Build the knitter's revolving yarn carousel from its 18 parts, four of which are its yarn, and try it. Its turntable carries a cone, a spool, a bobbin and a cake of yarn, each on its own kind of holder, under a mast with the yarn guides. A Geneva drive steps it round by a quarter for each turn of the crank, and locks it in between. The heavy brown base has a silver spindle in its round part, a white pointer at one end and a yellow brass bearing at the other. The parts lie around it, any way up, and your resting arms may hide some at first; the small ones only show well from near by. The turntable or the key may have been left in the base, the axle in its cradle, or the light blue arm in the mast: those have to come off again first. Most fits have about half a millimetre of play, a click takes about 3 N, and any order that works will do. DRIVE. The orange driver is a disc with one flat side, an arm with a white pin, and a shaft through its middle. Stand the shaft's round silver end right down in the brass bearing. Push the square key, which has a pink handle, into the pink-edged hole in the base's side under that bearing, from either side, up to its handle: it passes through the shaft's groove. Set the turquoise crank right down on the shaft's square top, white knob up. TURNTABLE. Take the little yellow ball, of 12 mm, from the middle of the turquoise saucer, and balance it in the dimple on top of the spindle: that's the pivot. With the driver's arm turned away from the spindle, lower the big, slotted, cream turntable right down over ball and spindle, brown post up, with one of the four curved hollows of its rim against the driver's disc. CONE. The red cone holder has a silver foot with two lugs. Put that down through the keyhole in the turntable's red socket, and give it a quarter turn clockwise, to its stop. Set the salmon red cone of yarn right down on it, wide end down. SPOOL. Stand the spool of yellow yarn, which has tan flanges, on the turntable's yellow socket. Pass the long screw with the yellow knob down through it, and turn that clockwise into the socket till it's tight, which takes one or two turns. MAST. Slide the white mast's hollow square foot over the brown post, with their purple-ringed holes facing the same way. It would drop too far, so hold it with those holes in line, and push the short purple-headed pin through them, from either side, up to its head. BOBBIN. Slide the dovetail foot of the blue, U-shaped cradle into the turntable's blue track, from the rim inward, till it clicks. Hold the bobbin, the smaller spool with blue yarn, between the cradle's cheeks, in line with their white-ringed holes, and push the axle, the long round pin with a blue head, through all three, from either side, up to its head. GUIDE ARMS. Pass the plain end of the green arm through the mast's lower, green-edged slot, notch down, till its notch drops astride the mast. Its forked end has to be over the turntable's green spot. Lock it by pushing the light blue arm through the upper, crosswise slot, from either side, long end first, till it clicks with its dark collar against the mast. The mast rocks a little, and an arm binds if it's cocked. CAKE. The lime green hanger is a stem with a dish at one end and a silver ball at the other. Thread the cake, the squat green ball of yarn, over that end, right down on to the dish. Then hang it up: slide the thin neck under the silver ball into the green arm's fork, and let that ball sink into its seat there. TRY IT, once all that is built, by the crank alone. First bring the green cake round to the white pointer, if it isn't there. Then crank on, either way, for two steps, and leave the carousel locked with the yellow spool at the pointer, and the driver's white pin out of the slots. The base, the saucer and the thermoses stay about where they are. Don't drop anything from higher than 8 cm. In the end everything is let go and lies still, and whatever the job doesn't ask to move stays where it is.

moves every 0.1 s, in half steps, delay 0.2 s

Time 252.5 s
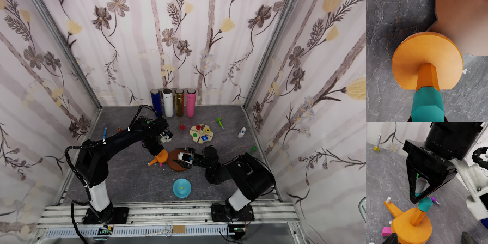C550 R487679344406507533525450583057 L457688350499600503563503422017

L500506502
L500508500498500500490
L500506500
L500504502
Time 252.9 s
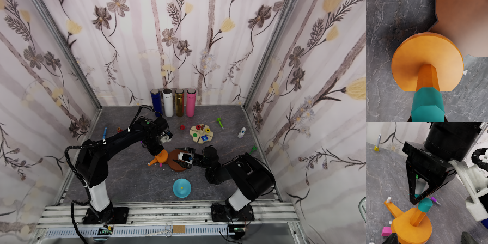C550 R487679344406507533525450583057 L457689350499600504563503422017

L498504502
L498504502
L500504502
L500504500
L500504500
L500504500
L500504500
L502504500
L502504500
L502504500
L502504500
L502504500
L502504500
L502504500
L502504500
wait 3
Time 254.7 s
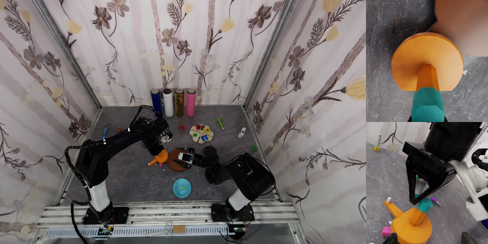C550 R487679344406507533525450583057 L457689350499600503563503422017

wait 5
R500528496491502487479 L500502500500500500515
R503558492482504472479 L498502498500500500515
R508568479479502458488 L498504498500500500513
R511570469478500450500 L498496500
